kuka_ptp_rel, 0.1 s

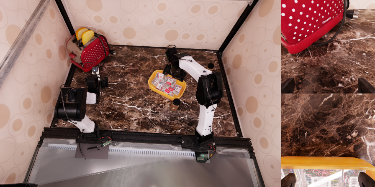R joints 28 118 97 -59 13 48, 413 -168 78, 23 -13 -96, -44 -90 2, 89. L joints 1 90 22 41 -8 3, 381 339 69, 88 17 -44, 14 -99 -10, 89. Camera -185 45 917, 48 0 -88, 5 -100 2

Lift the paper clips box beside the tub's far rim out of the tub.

R: PTP_REL {A1 0.00, A2 0.04, A3 0.06, A4 0.00, A5 0.02, A6 -0.02}
